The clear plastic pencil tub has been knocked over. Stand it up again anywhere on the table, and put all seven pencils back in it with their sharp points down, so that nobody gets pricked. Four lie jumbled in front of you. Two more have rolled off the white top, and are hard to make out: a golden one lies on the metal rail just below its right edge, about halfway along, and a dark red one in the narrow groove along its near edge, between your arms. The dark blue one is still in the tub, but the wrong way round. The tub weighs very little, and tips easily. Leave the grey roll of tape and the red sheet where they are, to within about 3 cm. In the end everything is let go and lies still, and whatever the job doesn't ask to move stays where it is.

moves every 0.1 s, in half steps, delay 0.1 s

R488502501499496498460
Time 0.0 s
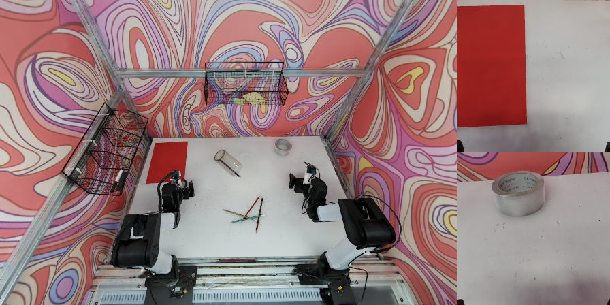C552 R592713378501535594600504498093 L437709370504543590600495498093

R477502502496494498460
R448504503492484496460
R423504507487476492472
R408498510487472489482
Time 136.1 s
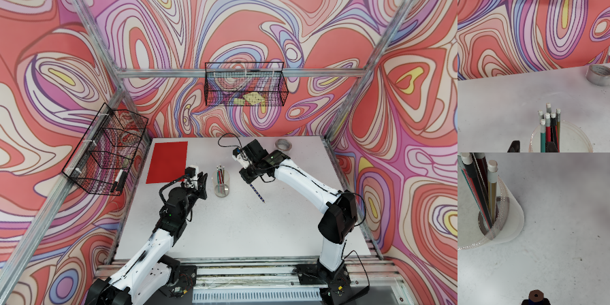C552 R517686361464586535572502569007 L471668358539514591592487462016

R459364478531504539493 L477504509501492502500
R463370480530504538493 L477502509501492502500
R473390487525504531493 L481500509
R480400493523504528493 L483498507
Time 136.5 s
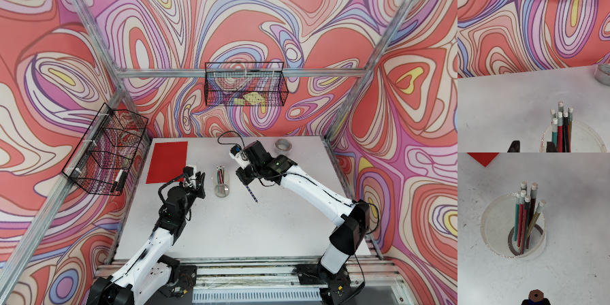C552 R511674356452577542571505570007 L468669359537515592593487465016

R485408496522506524493 L485498506503496500500
R486410495522504524493 L486496505
R488410494521504522493 L488498504503496500500
R494410495521504522493 L490498503
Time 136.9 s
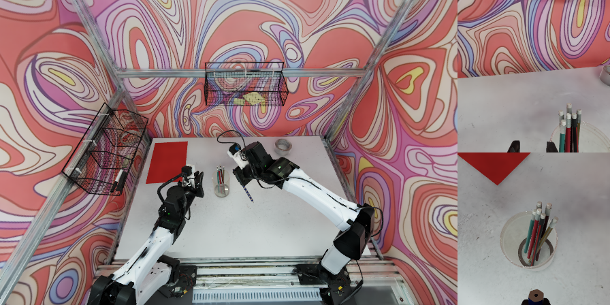C552 R508670355449573546571506570007 L466669360535514593594487467016

R496416498520504520493 L491498501
R496420498517504520493 L491498501
R498422497517504520493 L490498503
R496422495517504520493 L490500503501496502500
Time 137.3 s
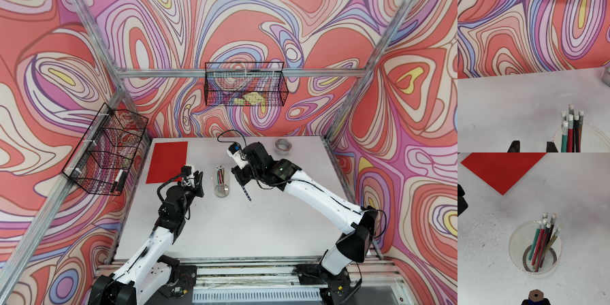C552 R506667354447570548571506570008 L466669360534514593594487468016

R496420495519504519493 L491500501
R499422498517504517493 L493498500
R503428500515504517493 L493498500
R504432502513504515493 L493498500
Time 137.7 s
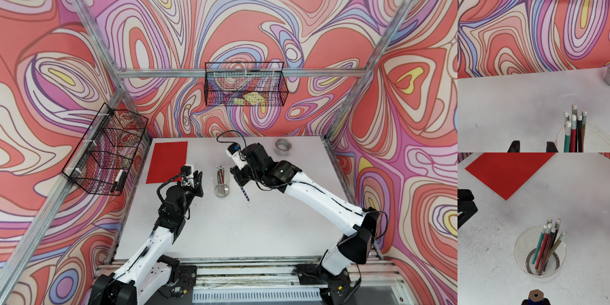C552 R505665353446568549571506570008 L466670360533514593594487468016

R504434502513504515493 L493498500
R504434502513504515493 L494498499
R504432502513502515493 L496498501
R504438502513502515493
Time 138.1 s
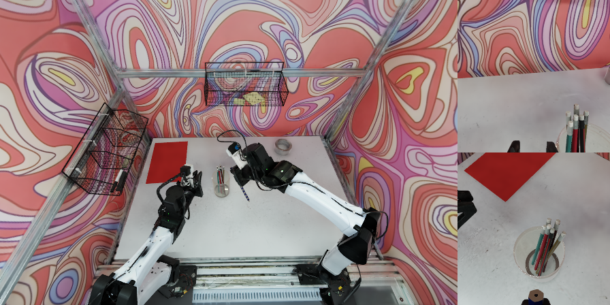C552 R505663354445566551571506570008 L465670360533514593594487469016

R501452502511502512493 L499496498
R498470504506502508493
R498490504
R497502502
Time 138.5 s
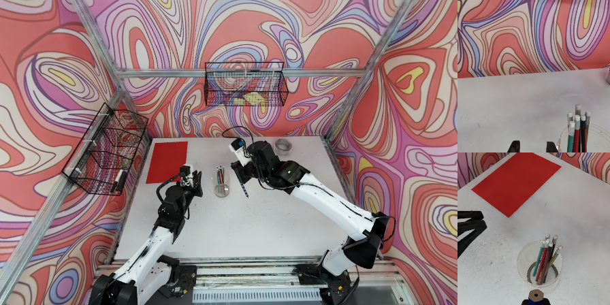C552 R505656354441560555572507569008 L465670361533514594594487469016

R498510501
R498510501
R498510501
R498510501
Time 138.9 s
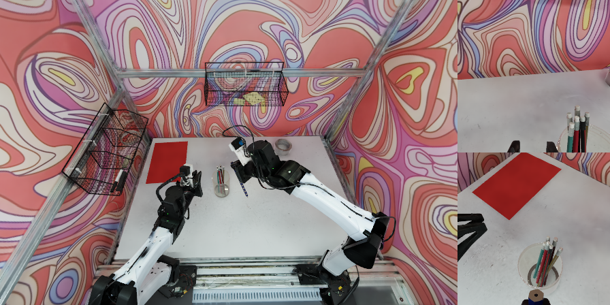C552 R505656354441560555572507569008 L465669360533514594594488469016

R498510501
R498510501
R498510501
R498508501
R500508500
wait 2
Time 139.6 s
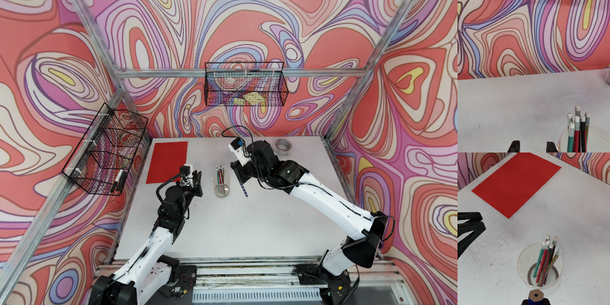C552 R505657354442560554572507569008 L465669360532514594594488469016

hold
R497498502504498502493
R493494508506498505493
R481484519515498514493
R474478529520500520493
R465470538528500529493
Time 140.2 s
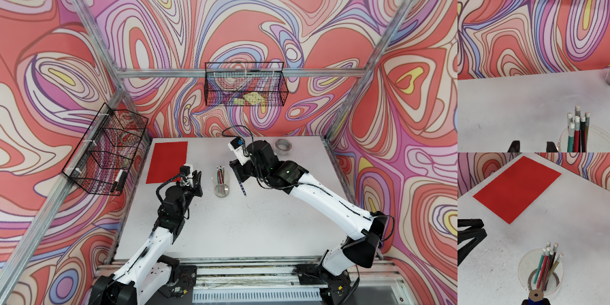C552 R503656356439556557572507570008 L465669360532514594594488469016

R459456545536500536493
R455452550539500541493
R454448553543500543493
R453454554539498541493
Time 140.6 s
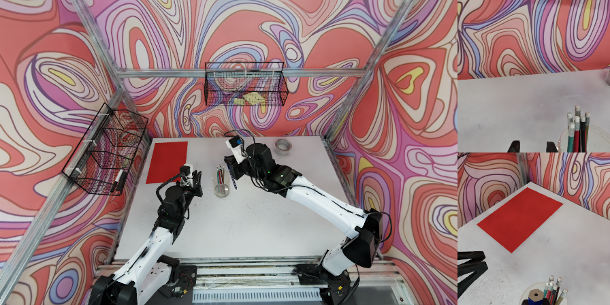C552 R496653363432537564570508571008 L465669360532514594594488469016

R452462553535498534493
R457474546527500527493
R463484542521500519493
R474502532515500514493
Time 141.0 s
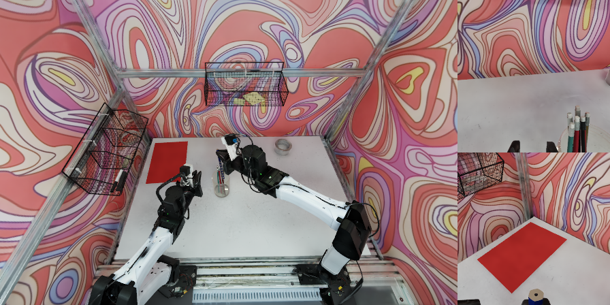C552 R488653370428521567569508572008 L465669360532514594594488469016

R483514525511500509493
R491534511510500507493
R497558502509500506493
R500558500505500504493
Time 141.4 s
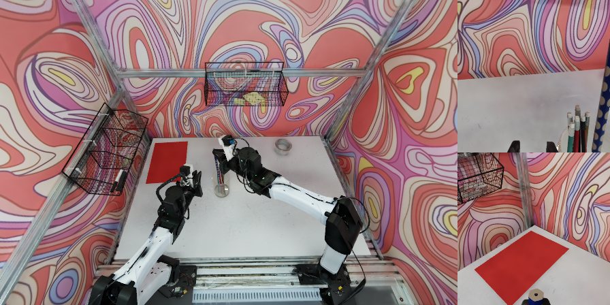C552 R485658372428516567569508572008 L465669360532514594594488469016

R499564498
R499560496506500505493
R500558493508500504493
R499566491507500502493
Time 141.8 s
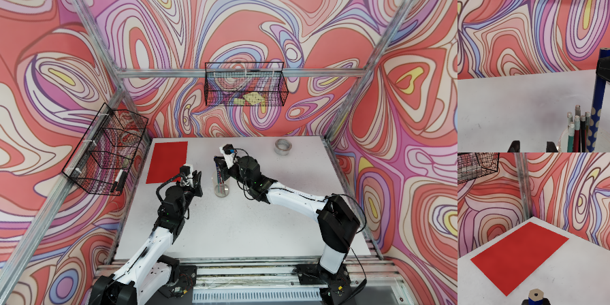C552 R486671372428517567569508572008 L465669360532514594594488469016

R496560491505500504493
R496550491506500505493
R497536492506500505493
R498528494506502505493
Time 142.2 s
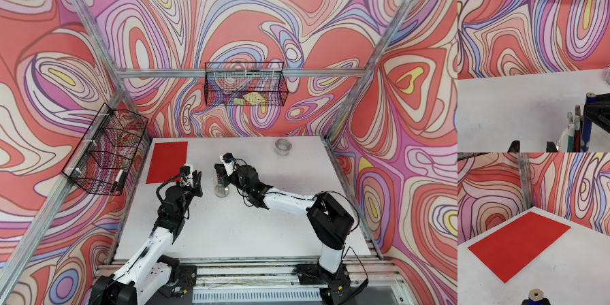C552 R485681370427517567568508572008 L465669360532514594594488469016

R501522494505502504493
R501522494505502504493
R502524496
R502524496
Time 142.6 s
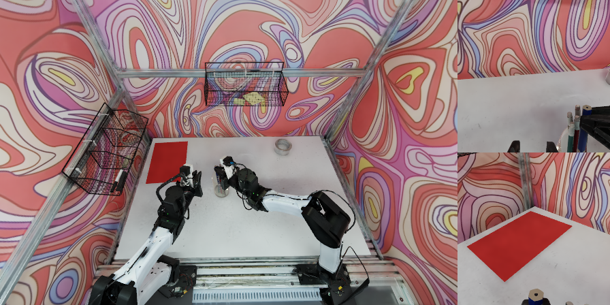C552 R485683370427515567568508572008 L465669360532514594594488469016

R502522496
R501522494
R501524494
R501522494
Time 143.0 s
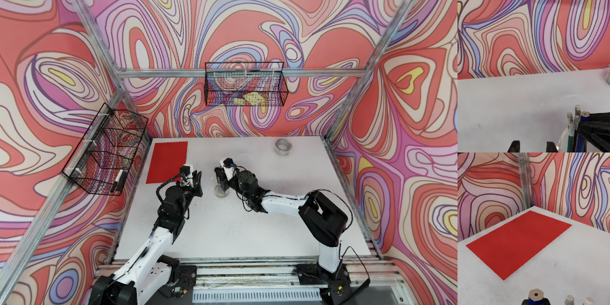C552 R485685370427514567569508572008 L465669360532514594594488469016

R502518496
R502512496
R502510496
R502510496
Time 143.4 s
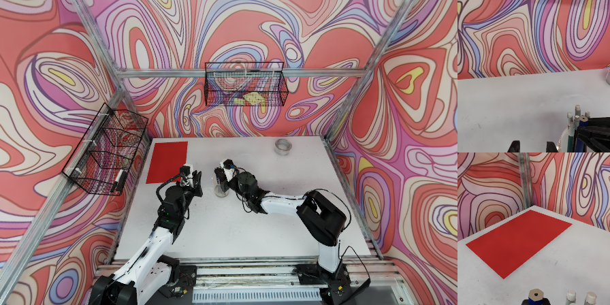C552 R485687369427514567569508572008 L465669360532514594594488469016

R502508499
R502504499
hold
hold
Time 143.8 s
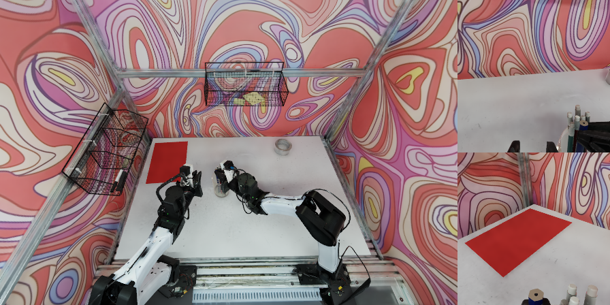C552 R485688369428514568569508572008 L465669360532514594594488469016

hold
R500500500499500498514
R500500500499500498511
R500500500499500498509
hold
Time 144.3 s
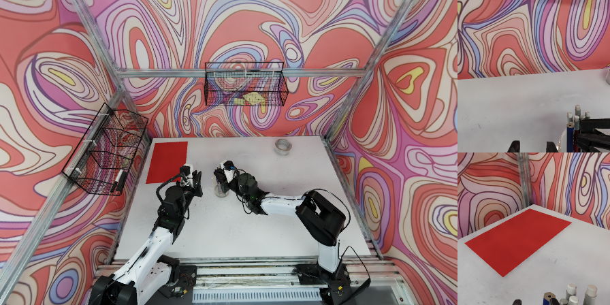C552 R485688369428514568569508572019 L465669360532514594594488469016

hold
hold
R502494499
R502484499
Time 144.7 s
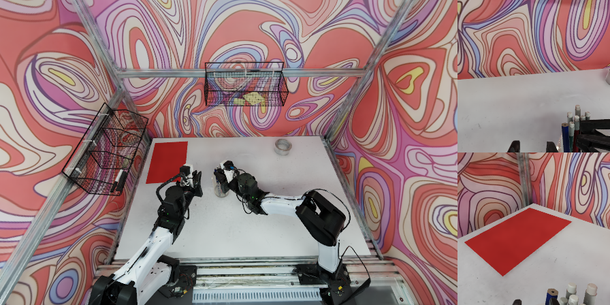C552 R485688369428515568569508572019 L465669360532514594594488469016

R505464494
R512442489
R530418473
R545404460506500505500
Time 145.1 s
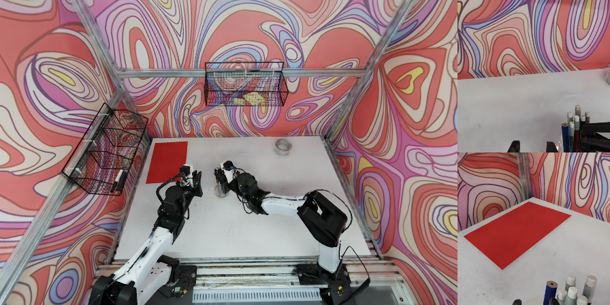C552 R487686368428517567569508572019 L465669360532514594594488469016

R560416446506500505500
R564440441
R560464444
R542480462
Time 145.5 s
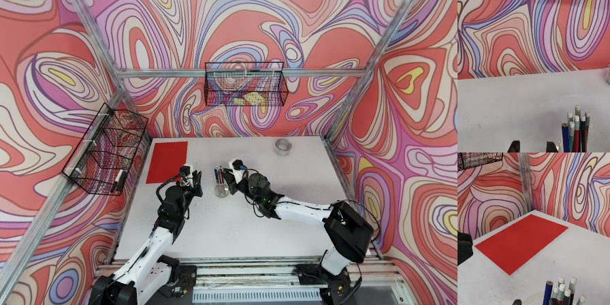C552 R496675359428514568569508572019 L465669360532514594594488469016

R536480468
R533482471
R536484468
R532478472
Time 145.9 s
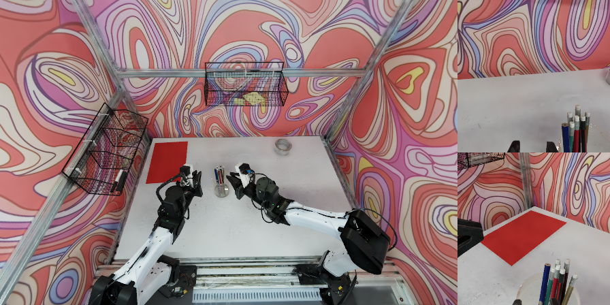C552 R501674354428515568569508572019 L465669360532514594594488469016

R525478477
R519484481
R517488483
R518488484
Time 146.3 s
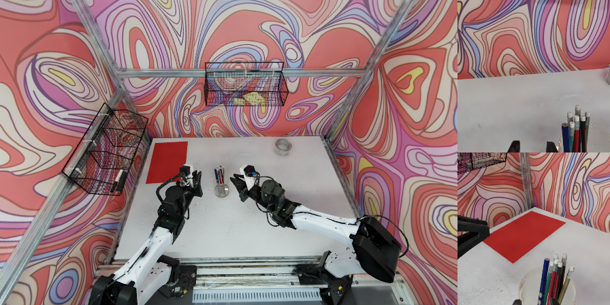C552 R504672352428514568569508572019 L465669360532514594594488469016

R520486483
R520484483
R515484487
R510488490
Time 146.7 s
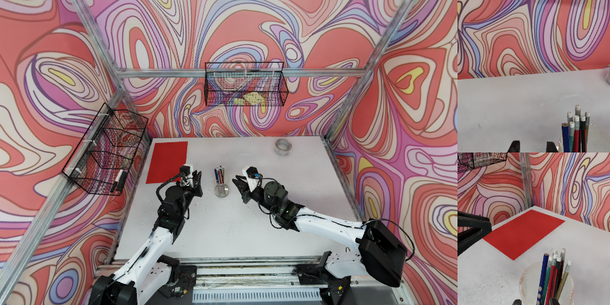C552 R506671350428514568569508572019 L465669360532514594594488469016

R507490492
R506492495
R506490495
R506490495
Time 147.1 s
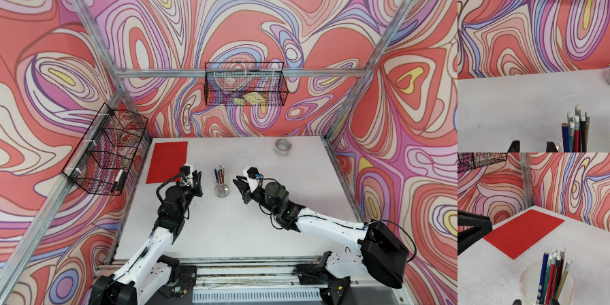C552 R506671350428515568569508572019 L465669360532514594594488469016

R505490496
R503494498
hold
hold
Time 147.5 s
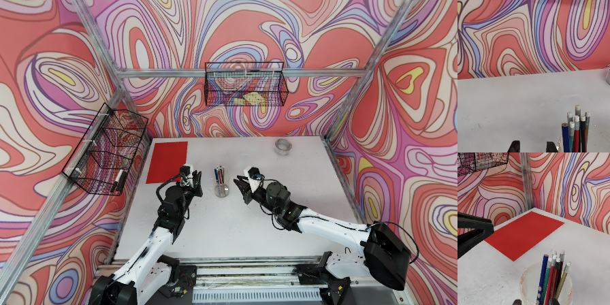C552 R507670349428514568569507572019 L465669360532514594594488469016

hold
hold
hold
hold
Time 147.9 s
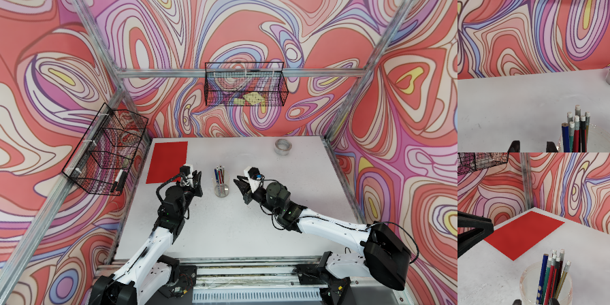C552 R507670349428514568569507572019 L465669360532514594594488469016

hold
hold
hold
hold
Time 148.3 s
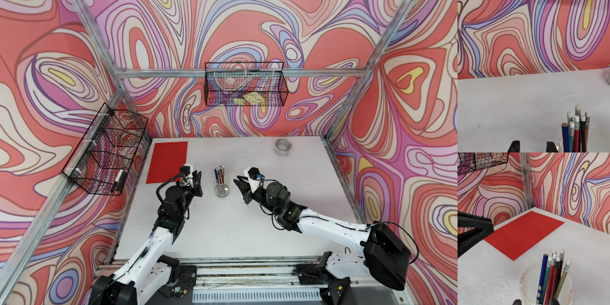C552 R507670349428514568569507572019 L465669360532514594594488469016

hold
hold
hold
hold
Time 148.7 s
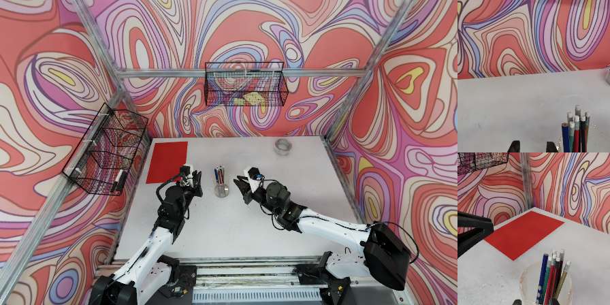C552 R507670349428514568569507572019 L465669360532514594594488469016

done
